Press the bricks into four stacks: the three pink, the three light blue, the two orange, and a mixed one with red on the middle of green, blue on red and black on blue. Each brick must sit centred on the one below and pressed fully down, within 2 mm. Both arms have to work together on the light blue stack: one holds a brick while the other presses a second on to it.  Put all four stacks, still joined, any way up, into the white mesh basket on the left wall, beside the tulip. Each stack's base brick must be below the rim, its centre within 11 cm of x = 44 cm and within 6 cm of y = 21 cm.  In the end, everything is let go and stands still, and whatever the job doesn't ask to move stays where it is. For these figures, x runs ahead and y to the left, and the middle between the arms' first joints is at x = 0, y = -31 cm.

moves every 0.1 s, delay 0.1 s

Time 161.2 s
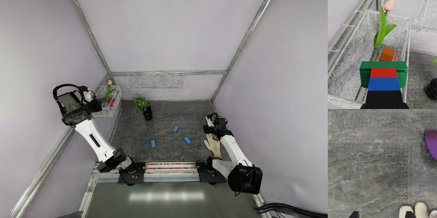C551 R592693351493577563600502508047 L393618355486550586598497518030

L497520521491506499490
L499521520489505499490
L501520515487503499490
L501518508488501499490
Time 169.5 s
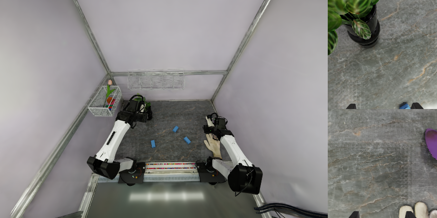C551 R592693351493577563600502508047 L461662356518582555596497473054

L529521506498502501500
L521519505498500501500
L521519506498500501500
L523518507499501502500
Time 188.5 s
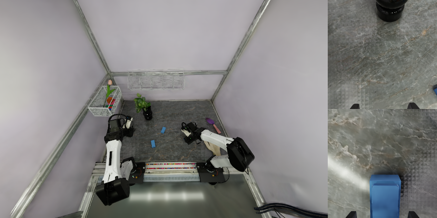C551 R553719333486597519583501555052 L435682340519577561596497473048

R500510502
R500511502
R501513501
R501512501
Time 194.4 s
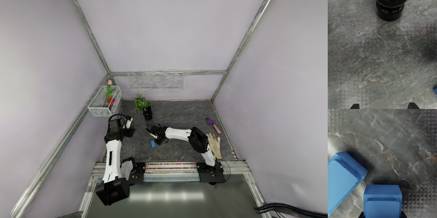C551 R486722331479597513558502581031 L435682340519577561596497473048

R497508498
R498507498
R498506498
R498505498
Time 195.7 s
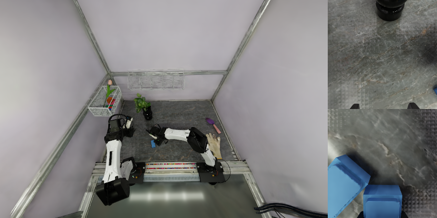C551 R485724331479597513558501581039 L435682340519577561596497473048

R499498501
R499496501
R499496501
R499486500501500502500
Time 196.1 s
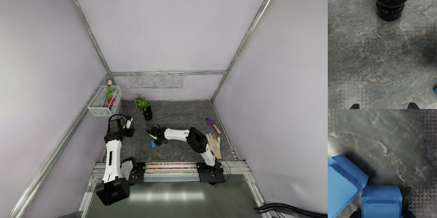C551 R485725331480597514558500581046 L435682340519577561596497473048

R500476499502499504500
R501472498506499510507
R502468498511500517507
R504468497514500522500 L510505504
R500470499516500526500 L520509507498500501500
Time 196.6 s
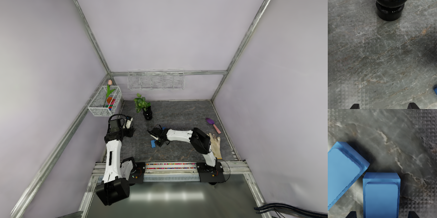C551 R488722329475595518558500582052 L435682340520577561596497473048

R495473503517500527500 L530515511495500502507
R493476504516500526500 L530515516492498504507
R491476505515501525500 L525516518491495505500
R491476505514501524500 L524515519491493506500
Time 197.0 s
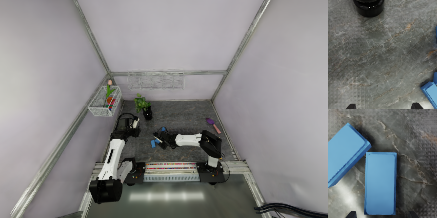C551 R493720326459587528557500582052 L447688340524582552593496465054

R492475504514501524500 L524510522492493506500
R493475503514500524500 L528504525495493506500
R492475504512500520500 L517498523499493504500
R492475504512500520500 L518502521498494504500
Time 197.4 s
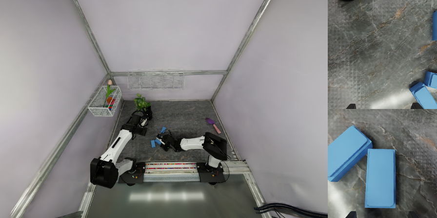C551 R495720325448577536557500582052 L458696343520590538593494464054

R493474503513500521500 L522504520496494505500
R498477500513500522500 L532508523493496506500
R496477502511500518500 L523505517495496504500
R494474503512500520500 L520507515494496505500
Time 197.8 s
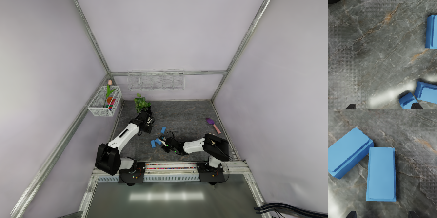C551 R496721323439568542557500582052 L467699348517594530593495464054

R494473503513500522500 L523508514493496505500
R500479500514500522500 L532512517491498506500
R499481501511500517500 L523510511493498505500
R497485502510500515500 L521510509492498506500
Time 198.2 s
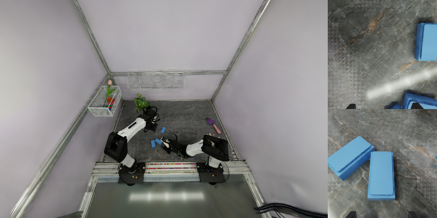C551 R497719323431555547557502582052 L476704352514597521593494464054

R497488502509500514500 L524510510491498507500
R501495499509500513500 L533514515490499508500
R502496499507500509500 L523512508492499507500
R499488501506499509500 L518512504492498507500
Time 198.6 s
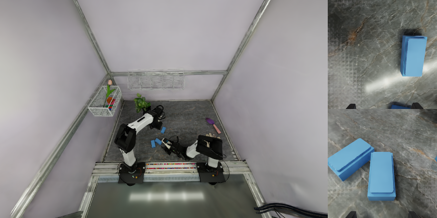C551 R498721322428548550557502582052 L486708356511599512593494463054

R497481503506499509500 L515509504492498506500
R498483502505499507500 L519510507492498506500
R501489501504500504500 L519512504492499506500
R502492501503500503500 L513510499493499506500
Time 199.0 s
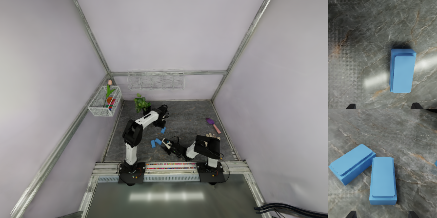C551 R497719322425542551557502582052 L493711359507600505593495464054

R502493501502500503500 L510507498494499505500
R500493501 L507505498495499505500
R500494501 L507505499496499504500
R499496501 L507506499497499504500
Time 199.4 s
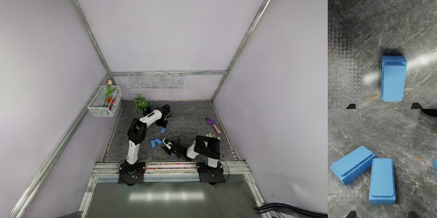C551 R497718322424540551557502582052 L496713360505600502593496463054

R500497501 L507507499497499504500
R500498500 L508507499497499504500
L507506499497499503500
L504505498498499503500
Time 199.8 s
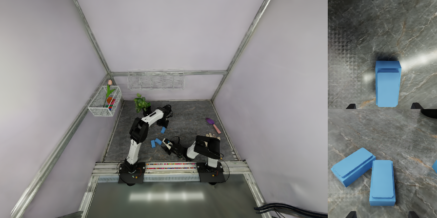C551 R497718322424540551557502582052 L499714361504600500593496463054

L501503497498499503500
L500503498499499503500
L501503498499499503500
L501502498499499503500
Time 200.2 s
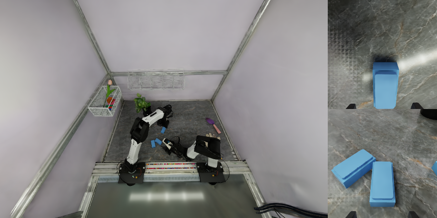C551 R497717322424539551557502582052 L499714361504600499593496464054

L500502498499499503500
L499502498
L498501499
L498500501
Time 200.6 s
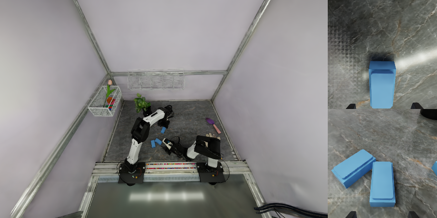C551 R497717322424539551557502582052 L500715360503600498593496465054

L499500502
hold
hold
hold
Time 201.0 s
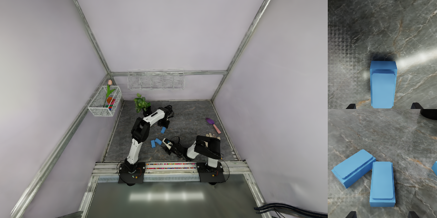C551 R497717322424539551557502582052 L500715360502600498594497465054

hold
R496509503 L500508501500501500500
R493515505 L500515502500502500500
R491517506 L501517503
R488515506 L500520502
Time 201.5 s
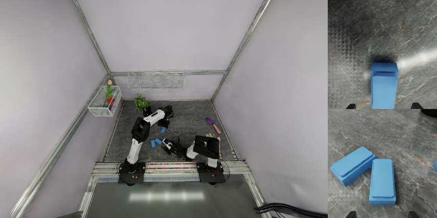C551 R497720322425541551557501582052 L500716360502600498594498465054

R487507507 L499520501
R486504506502499503500 L499519501500503500500
R488505505 L499517501
R490504504 L499513501
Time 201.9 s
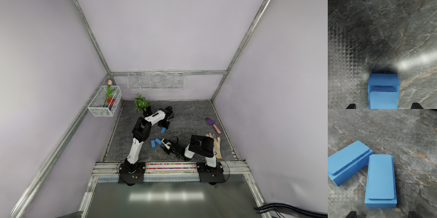C551 R495723324425541552557501582052 L500721361502600498593498464054

R492502503 L498512500
R493501502 L498513500
R494502502 L498515500
R494502502 L497515500
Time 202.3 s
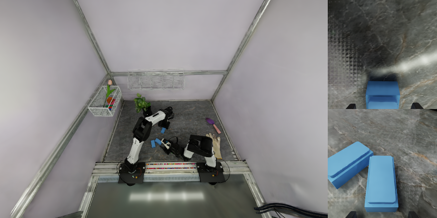C551 R495724324425540552557501582052 L501723362502600499593497464054

R496502501 L497512499
R497500501 L497508499
L497506498
L497506498
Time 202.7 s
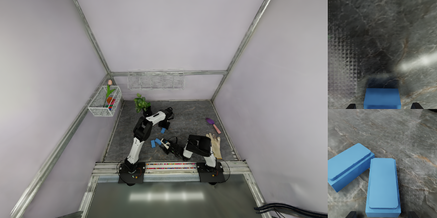C551 R493724325424539552557501582052 L501725362502600499593497464054

L497506498
L497504498
L499502499
hold
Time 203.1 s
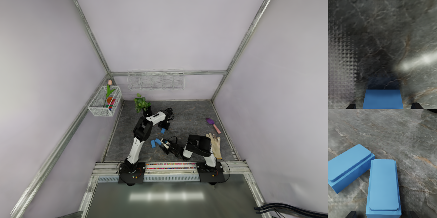C551 R493724325424539552557501582052 L501726361502600498593498462054

hold
hold
R501501500499500500464 L499500500500500500463
R501501500499500500464 L499500500500500500463
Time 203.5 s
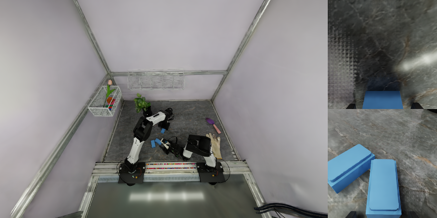C551 R493724325424539552557501582038 L501726361502600498592498462038

R501501500499500500479 L500499500500500500480
R500501499500500500487 L500499500500499500487
R500501499500500499487 L500499500500499500487
R500501499500500499487 L500499500500499500487
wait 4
L499489499500498500490
L498479498500496500490
L497475496500488500490
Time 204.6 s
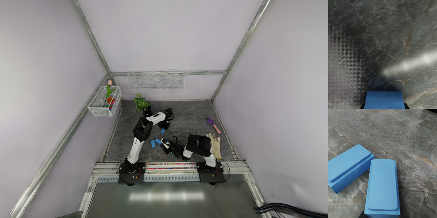C551 R493724325424539552557501582031 L500726361501600497593498462031

L497471495501481499490
L497470495502476498490
L496469494503473498490
L495474490503472498490
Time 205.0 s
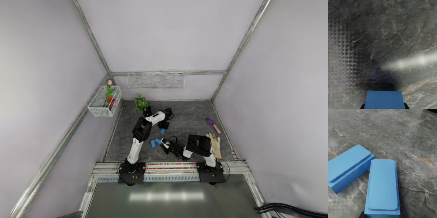C551 R493724325424539552557501582031 L499722359500600497597499477031

L492480486501471499490
L491484484501471499490
L492485486501470499490
L493486486502470499490
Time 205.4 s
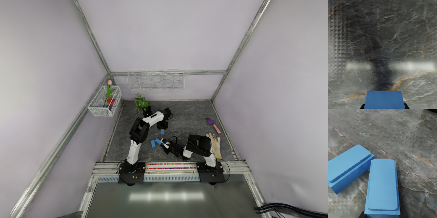C551 R493724325424539552557501582031 L496719355500600497600500503031

L494486488503470498490
L494487487503470498490
L494487488503471498490
L495488489503471498490
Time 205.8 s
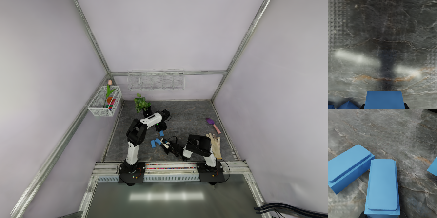C551 R493724325424539552557501582031 L493717350499600497594502534031

L495488489503471498490
L494489488503470498490
L494489488503470498490
L495490488503470498490
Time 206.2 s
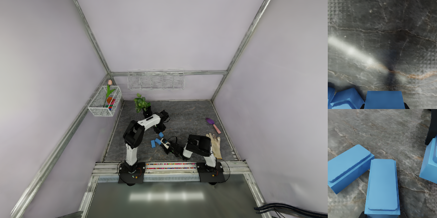C551 R493724325424540552557501582031 L490716346499600498581502558031

L495490488503471498490
L493490484503474498490
L491490480503477498490
L494490485502484498490
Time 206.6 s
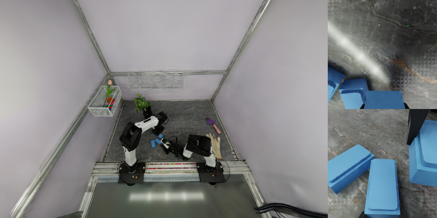C551 R493724325424540552557501582031 L486715342499600499564502577031

L498495486502490498490
L501500488502495498490
L500503485501497499490
L501501488
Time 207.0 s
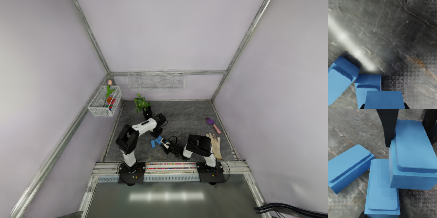C551 R493724325424540552557501582031 L485717337498600499558502581031

L503499492503499498490
L503499493503499498490
L502499494502499498490
L502499495502499498490
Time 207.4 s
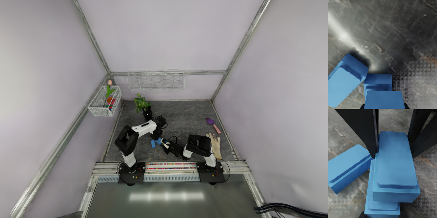C551 R493724325424540552557501582031 L485718335499600499558502582031

L502498496
L502497495
L503496496
L502496496
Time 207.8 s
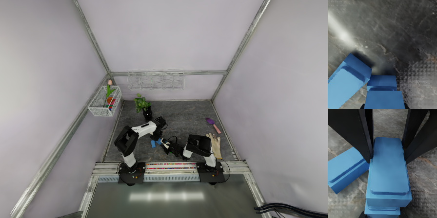C551 R493724325424540552557501582031 L484719333499600499557501582031

L502495498
L502495498
L502494499
L502494498
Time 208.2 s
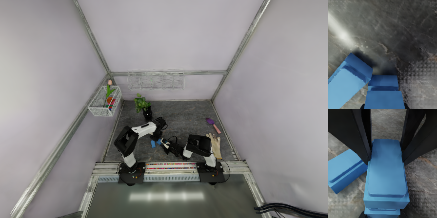C551 R493724325424540552557501582031 L484719333499600500557501582031

L502495498
L501498498
hold
hold
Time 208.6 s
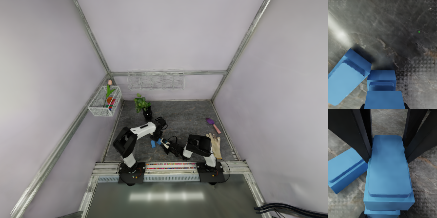C551 R493724325424540552557501582031 L485718333500600501557499582031

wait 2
L500502499500501500490
L499504499
L499506499500502500490
L500506500
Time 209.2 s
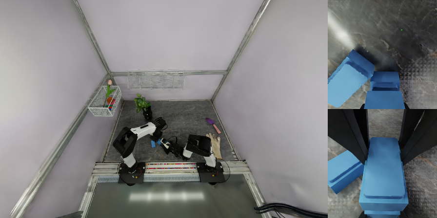C551 R493724325424540552557501582031 L484719332500600500557500582031

L502505502
L502505502
L502504502
L501504501
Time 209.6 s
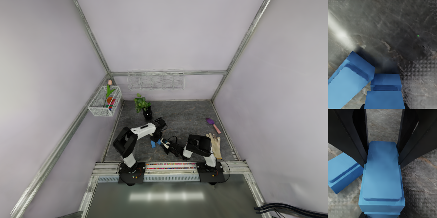C551 R493724325424540552557501582031 L484720332500600501557499582031

L501503501
L501503501
L501503501
L501503500
L500502500
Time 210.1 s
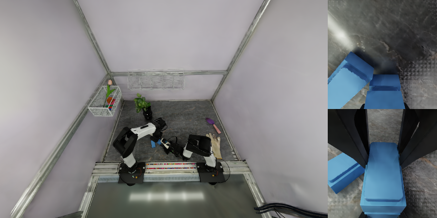C551 R493724325424540552557501582031 L485720332501600502557498582031

L500502500
L499502500
L499502500
L499502500
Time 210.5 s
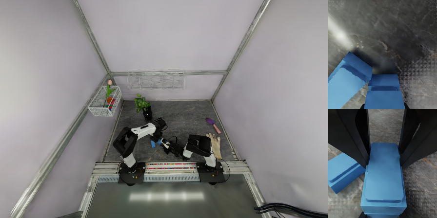C551 R493724325424540552557501582031 L485720332501600502558498581031

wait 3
L499502499
L498504498499500501490
L497507497498500502490
L495509496498500503490
L495510496497500503490
L494512495497500503490
L493515493496500504490
L493516493496500504490
L492517492496500505490
L491519491496500505490
L491519491496500505490
L490519491496500505490
L490515491496500505490
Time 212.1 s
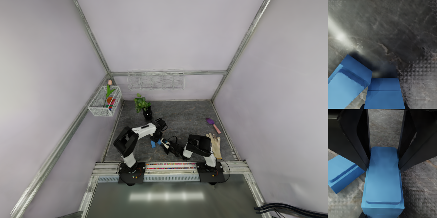C551 R493724325424540552557502582031 L485722332500600501559499581031

L491515491496500505490
L490515491496500505490
L490515491496500505490
L491515491496500505490
L490515491496500505490
L490515491496500505490
L490515491496500505490
L491515491496500505490
L490515491496500505490
L490515492496500505490
R500500500500500500520 L495506496498500502490
R500500500500500500520 L500497500500500500490
R505497496500500501515 L500488499500502500490
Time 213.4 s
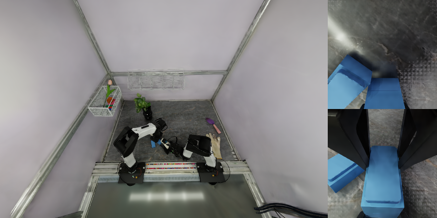C551 R494724326425540553558500582048 L485722332500600501559499581031

R510495491 L500478499500504500490
R520489484 L499476498500512500490
R526483478 L500474500501519499490
R517483483 L500478500501517498490
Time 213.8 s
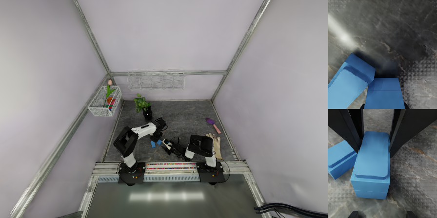C551 R501724321426543551557499582048 L484719331499600499565501576031

R516475492499503504500 L500479500502517498490
R517465501499506505500 L501480501502517498490
R523458503499509505500 L501479502502519497490
R527459510498512505500 L501479502502519497490
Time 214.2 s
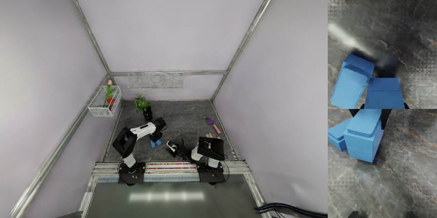C551 R510719318428547552558497582048 L483718330498600498577502564031

R531470516497514503500 L501479502503519497490
R537481519495515500500 L502479501503519497490
R529488516495513500500 L502481502503515497490
R528486515495513501500 L501481502503515497490
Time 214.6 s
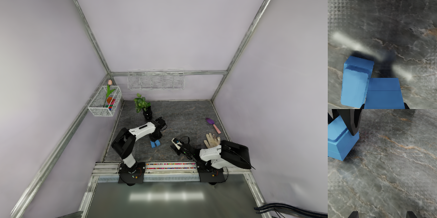C551 R521712322436549559567498574048 L483716329499600498587502549031

R530485516495513501500 L501481502503516497490
R535481519495515501500 L501481502503517497490
R526482516496512503500 L501482502503514497490
R525485514495511502500 L499481500503512497490
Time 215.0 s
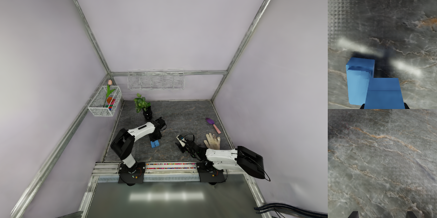C551 R531710326445554564575497567048 L482715328499600497593502537031

R527483515495511502500 L496479498503511497490
R530476519496513503500 L494478495503512497490
R518472517498510506500 L494481496503509497490
R516471517499509506500 L493489497502506498490
